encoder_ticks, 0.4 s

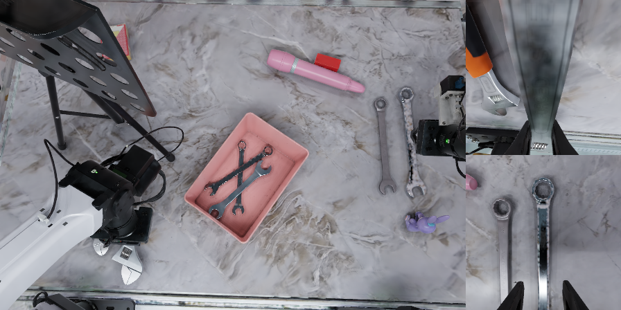R joints -15 100 66 -33 -6 -13, 387 -391 68, 41 0 -91, 0 -100 -1, 38. L joints -27 90 53 -68 2 -26, 164 215 45, -24 9 -97, -5 -100 -8, 23. Camera 149 0 755, 26 2 -97, 3 -100 -1
1876,3188,2801,1670,1975,1896,38,1737,3068,2648,1269,2071,1751,23

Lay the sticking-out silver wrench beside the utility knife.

1876,3188,2801,1670,1975,1896,38,1763,3090,2600,1355,2077,1751,0
